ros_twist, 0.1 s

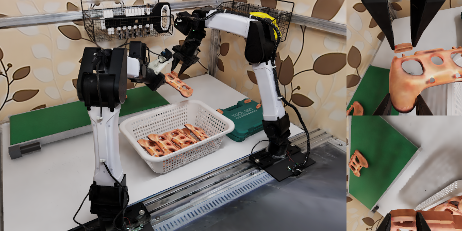R 423 -138 214, 26 36 -90, -80 -44 -41, 30. L 395 -48 208, 45 -75 -49, -88 -28 -39, 28. Camera -474 383 634, 74 -42 -52, -49 -87 -1

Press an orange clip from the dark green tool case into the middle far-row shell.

right_twist: {linear: {x: -0.031, y: 0.051, z: 0.005}, angular: {x: 0.02, y: 0.06, z: 0.07}}
right_gripper: {position: 0.000}
left_twist: {linear: {x: 0.000, y: 0.000, z: 0.000}, angular: {x: 0.00, y: 0.00, z: 0.00}}
left_gripper: {position: 0.000}
